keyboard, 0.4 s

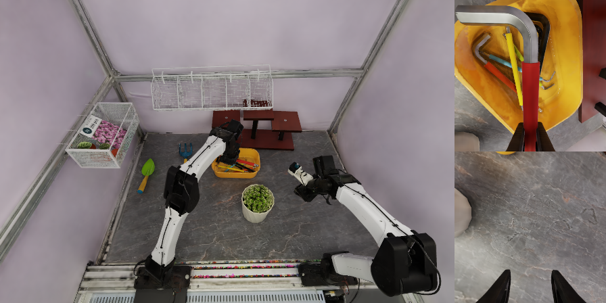R 300 758 409, -21 89 40, 77 -10 63, 44. L 18 755 570, 17 94 30, 35 -34 87, 13. Camera 884, -1 78 63, 100 1 0

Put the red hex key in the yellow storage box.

L> s1 x13
